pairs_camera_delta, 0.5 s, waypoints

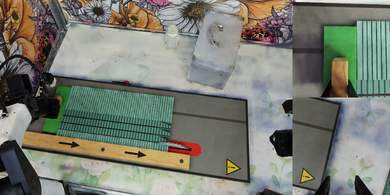R 398 123 739, -2 3 100, 100 -8 2, 38. L -332 32 898, 11 -1 99, 99 12 -11, 20. Camera 896, -2 -45 -89

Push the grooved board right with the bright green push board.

R: position x=+0 y=+0 z=+0 grip=-1 | L: position x=+70 y=+8 z=-5 rotation rx=+0.3 ry=+2.7 rz=+1.7 grip=-20
